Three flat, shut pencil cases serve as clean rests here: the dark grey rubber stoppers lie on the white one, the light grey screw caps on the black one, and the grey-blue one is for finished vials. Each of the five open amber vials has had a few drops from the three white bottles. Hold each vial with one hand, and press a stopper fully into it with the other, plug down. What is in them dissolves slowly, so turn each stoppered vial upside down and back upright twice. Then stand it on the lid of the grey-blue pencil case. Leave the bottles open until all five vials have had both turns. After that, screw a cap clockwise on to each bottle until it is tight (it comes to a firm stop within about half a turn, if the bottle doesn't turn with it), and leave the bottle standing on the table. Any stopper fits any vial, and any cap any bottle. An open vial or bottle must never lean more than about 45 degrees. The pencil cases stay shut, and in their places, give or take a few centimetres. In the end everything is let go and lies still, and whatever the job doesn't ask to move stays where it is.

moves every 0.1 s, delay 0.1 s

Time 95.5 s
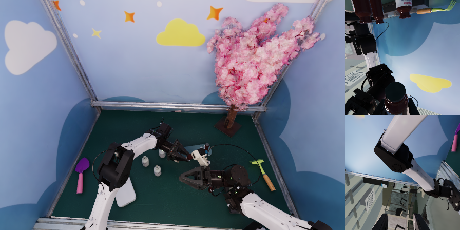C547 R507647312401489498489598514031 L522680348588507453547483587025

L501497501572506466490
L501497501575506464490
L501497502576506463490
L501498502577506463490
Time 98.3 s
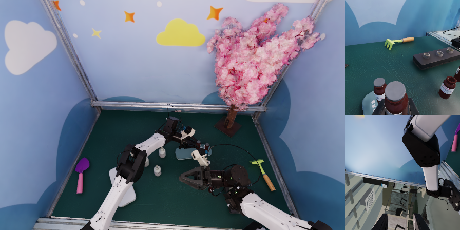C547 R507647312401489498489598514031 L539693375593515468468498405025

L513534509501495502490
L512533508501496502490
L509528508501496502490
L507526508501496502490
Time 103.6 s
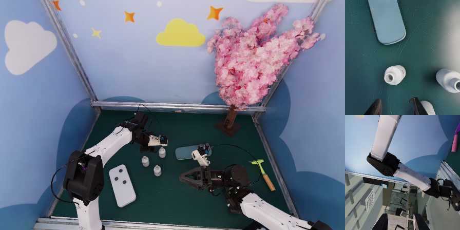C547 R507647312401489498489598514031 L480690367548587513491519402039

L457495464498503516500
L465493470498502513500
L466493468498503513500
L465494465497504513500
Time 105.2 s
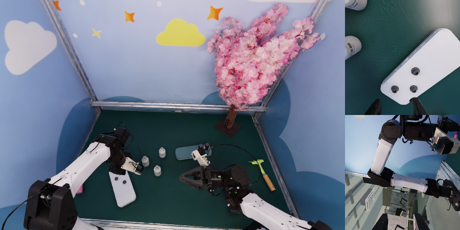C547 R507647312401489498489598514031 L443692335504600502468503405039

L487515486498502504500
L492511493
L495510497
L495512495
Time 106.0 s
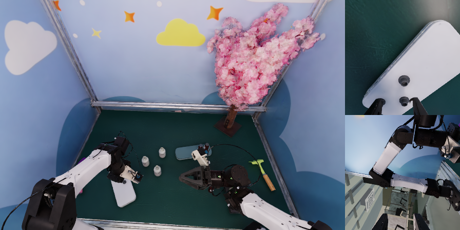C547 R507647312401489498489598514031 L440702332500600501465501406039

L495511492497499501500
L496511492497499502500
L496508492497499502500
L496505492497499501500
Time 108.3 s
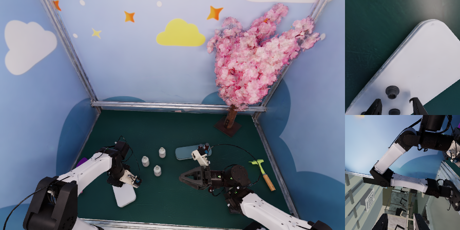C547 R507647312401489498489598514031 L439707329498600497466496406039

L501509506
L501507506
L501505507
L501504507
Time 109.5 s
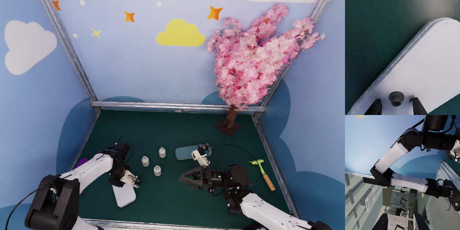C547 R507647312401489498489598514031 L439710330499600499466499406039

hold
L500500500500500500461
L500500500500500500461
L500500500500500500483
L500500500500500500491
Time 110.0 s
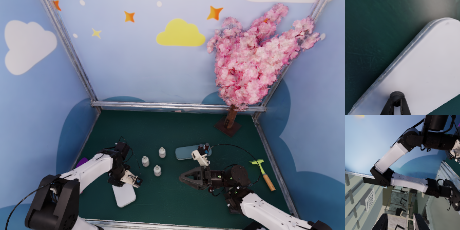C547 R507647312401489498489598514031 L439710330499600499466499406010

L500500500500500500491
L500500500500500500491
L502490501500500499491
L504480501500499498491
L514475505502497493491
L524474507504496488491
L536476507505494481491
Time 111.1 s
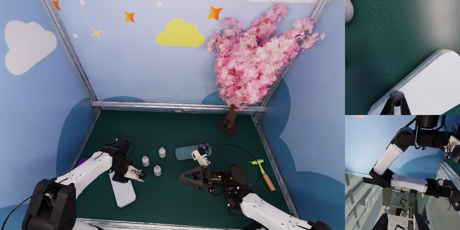C547 R507647312401489498489598514031 L449703332516599502474506404010

L538475512507496480491
L541470512507496477491
L544467511506496475491
L539470510506498478491
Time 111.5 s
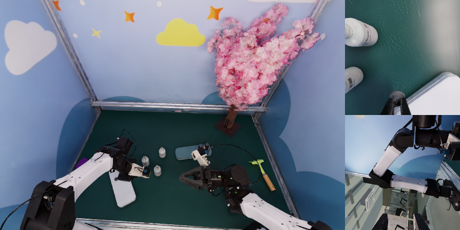C547 R507647312401489498489598514031 L458699334532595505481512403010

L543464508505499476491
L546460507504499473491
L552452505504500469491
L553447502503501467491
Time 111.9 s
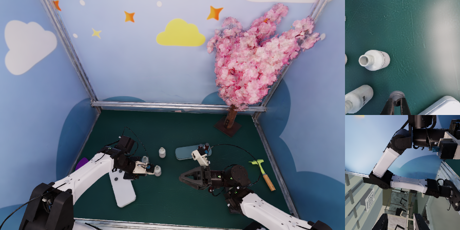C547 R507647312401489498489598514031 L468694334549587506486514402010

L552443498502503467491
L551441495501504466491
L548438491499506467491
L545436487498508467491
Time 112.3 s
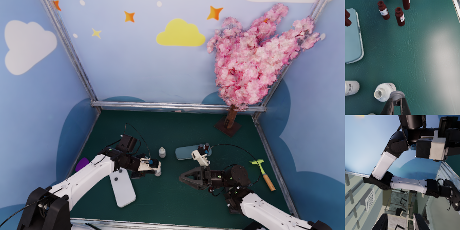C547 R507647312401489498489598514031 L481684333570572503490514402010

L541434483497510468491
L538433479497512468491
L534432475497514469491
L530431471497515470491
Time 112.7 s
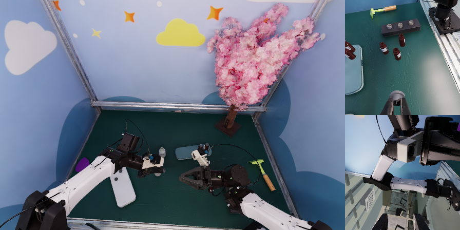C547 R507647312401489498489598514031 L492671328585552494487509401010

L525432468496517471491
L522434466496518473491
L518447472498515479491
L515460478500512484491
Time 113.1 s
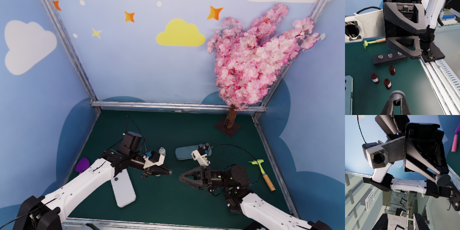C547 R507647312401489498489598514031 L499657320593530479477504403010

L512470483502508488491
L509476486503507491491
L508480487503506492491
L508481488503505493491
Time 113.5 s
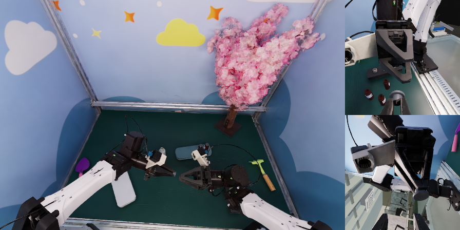C547 R507647312401489498489598514031 L503652317594523473472503404010

L508482487503505493491
L505484488503504494491
L502485490504504494491
L501485492504503494491
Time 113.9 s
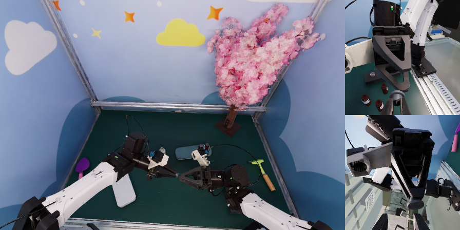C547 R507647312401489498489598514031 L505651315594520471470503405010

L500486492504504495491
L500487491504504495491
L500487491505504495491
L500488493505503496491
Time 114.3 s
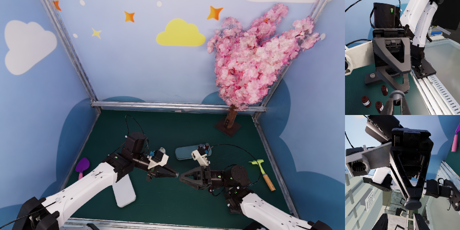C547 R507647312401489498489598514031 L505650315594519471470503405010

L500492495503502497491
L500497498
hold
L500502500
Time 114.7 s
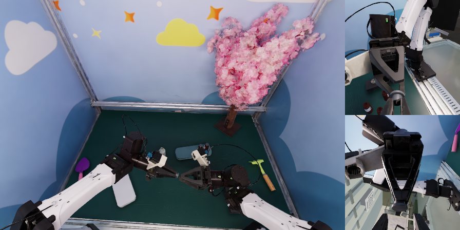C547 R507647312401489498489598514031 L505647313594516469468508406010

L500502500
L500502500
hold
hold
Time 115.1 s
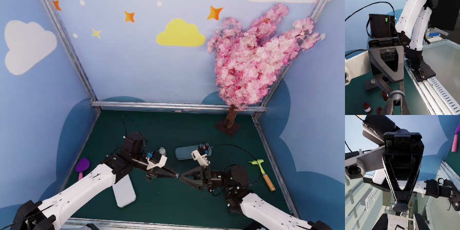C547 R507647312401489498489598514031 L505647313594516469467508406010

R497499500
R495498500499499500500
R492498501499498499500
R493497503
R495496503
R497497502
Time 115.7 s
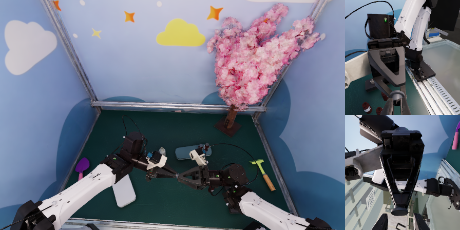C547 R506647311401490496489599512031 L505647313594516469467508406010

R498498502
R498498502
R498497502
R498498502
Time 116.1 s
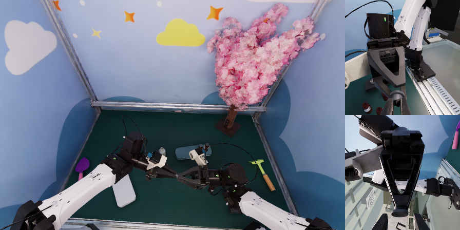C547 R505647311401490496489599512031 L505647313594516469467508406010

hold
hold
hold
hold
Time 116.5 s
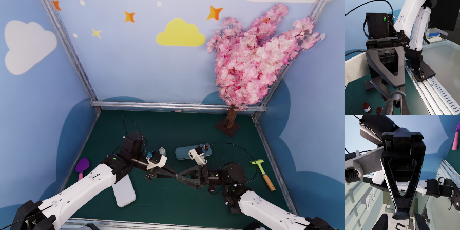C547 R505647312401490496490599512031 L505647313594516469467508406010

hold
R500500499500500500468
R500500499500499500468
R500499500500500501484
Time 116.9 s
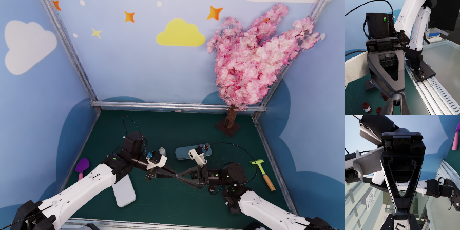C547 R505647312401490496490599512017 L505647313594516469467508406010

R501499500500500501483
R501499499500500501483
R501499499
R501500499
R501499499
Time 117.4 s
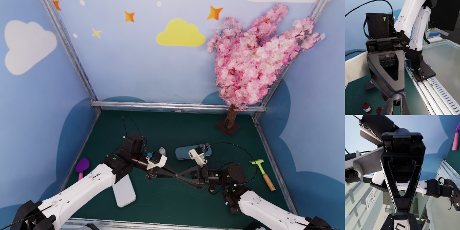C547 R505647312401490496489599512017 L505647313594516469468508406010

R501500499
L500501501500500500537
L500501501500500500537
L500501501500500500526
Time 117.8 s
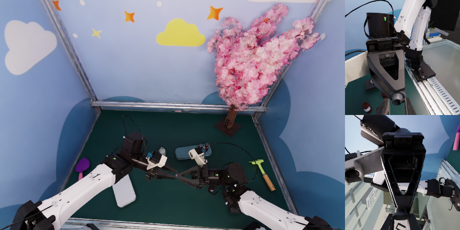C547 R505646312401489496489599513017 L505647313594516469468507406032

R500503500
R500504500
R500503500
R500503500
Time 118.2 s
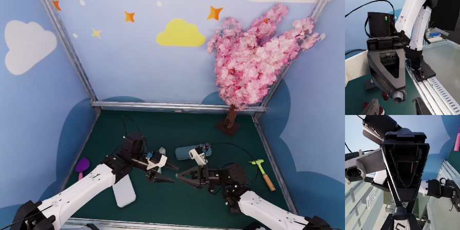C547 R505646312401488496488598513017 L505647313594517469468507406046

R503503501 L486500505
R507504501498500498490 L472500510
R509504501498501498490 L465497513
R506506510494503496490 L476495506
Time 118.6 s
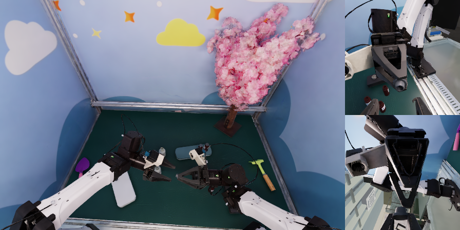C547 R506647312401489497489599512017 L501648316594518472470507405046

R502509518489504494490 L488496495500504499500
R497515529484507490490 L495498490499504499500
R494516538481510489490 L498495494499504498500
R494519542480512487490 L499492497500503497500
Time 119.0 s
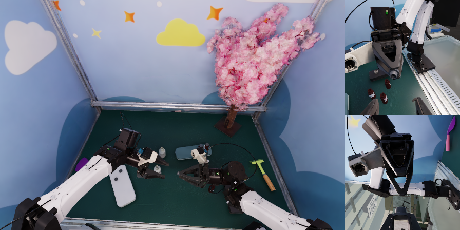C547 R507650317400494503495600502017 L496649318594520471470507405046

R495524543480514486490 L500491498500502497500
R498528540480514484490 L500493498500502497500
R500529537481514483490 L500495499
R503530533481513483490 L499508509500500500500
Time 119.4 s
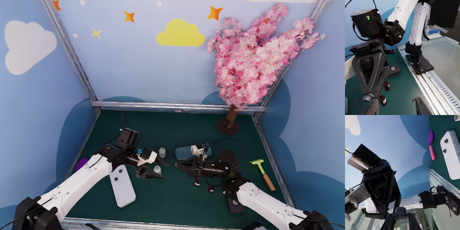C547 R505656328402509515506598481017 L496648317593518469468507406046

R505532529482512482490 L498523518500499503500
R505526521486508486490 L498525518499498504500
R506523516488507487490 L502531518500497505500
R507520513490506488490 L508533516502497505500
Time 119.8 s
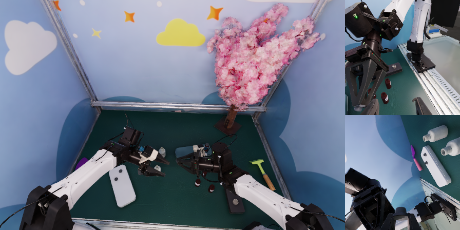C547 R506665336406527523517591463017 L496652321593518469467505406046

R507519513490506488490 L512541520502496506500
R506513511493504491490 L510538518501496506500
R508514509492504491490 L512540517500495506500
R509514508492504490490 L514540517501494506500
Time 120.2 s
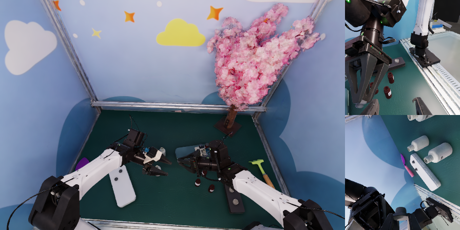C547 R508671339412540525524584451017 L499662326593521470469506405046

R509516509491504488490 L517546519501493506500
R507512508493503490490 L513538517501493505500
R509513506492503490490 L514537517501491504500
R512515504491503489490 L515538517502490503500
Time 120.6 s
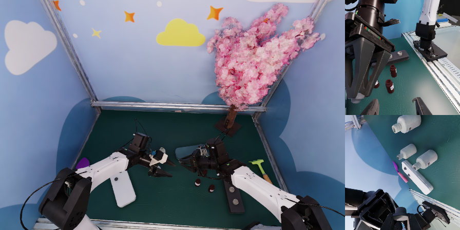C547 R510675340417549525529578444017 L503672328593524473471504404046

R513516504490504488490 L518544518501489503500
R510513503492503490490 L514535516501490503500
R512514501491502489490 L514533514501488500500
R514515499490502488490 L516532511502486498500
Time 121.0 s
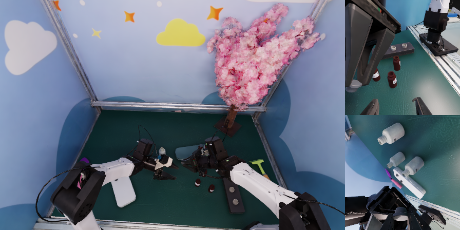C547 R513680341424561523535568435017 L508684331594525478477502403046

R515515499489502487490 L518538509500485497500
R520517496487502484490 L520536506499482494500
R524519493484503481490 L521527504500480490500
R528519488482502479490 L526516505502482489500
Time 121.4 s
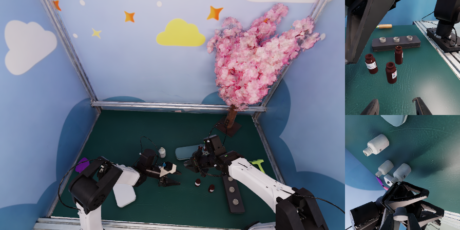C547 R517685341433572518541555427017 L513701327596524486487496401046

R531519483481502478490 L532506509503485489500
R534517478480501477490 L536498515505488491500
R533514477480500478490 L535496517505490492500
R528510479483499483490 L527496516504491494500
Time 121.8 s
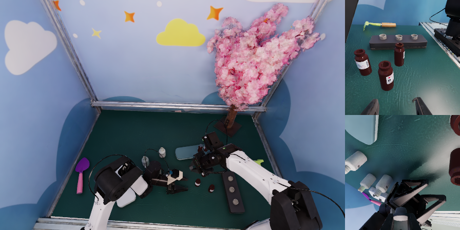C547 R524688338447585508547537420017 L522706326598519491492496400046

R526509479484499484490 L514497513503491496500
R524508478485499485490 L504498510501492498500
R522506480486499486490 L500497509501493498500
R516508484488499490490 L500497507501494498500
